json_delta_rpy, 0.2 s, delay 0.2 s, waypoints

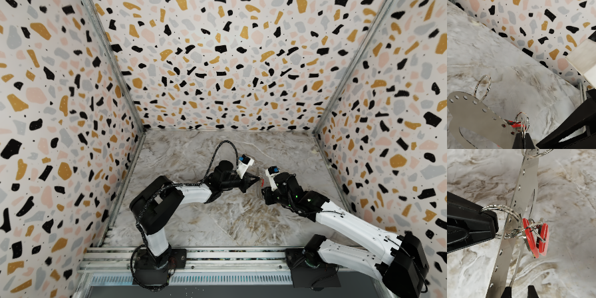R 237 -124 139, 58 37 -72, 30 -93 -23, 13. L 278 -92 173, 24 -94 -23, -83 -33 46, 2. Camera -144 77 874, 64 -3 -76, -1 -100 3

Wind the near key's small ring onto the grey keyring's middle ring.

{"right": {"position": {"x": 16.9, "y": -2.7, "z": 21.1}, "rotation": {"roll": 7.0, "pitch": -16.9, "yaw": -7.9}}, "left": {"position": {"x": -3.2, "y": 4.9, "z": -21.5}, "rotation": {"roll": -1.7, "pitch": 22.3, "yaw": 6.0}, "grip": 0.00}}
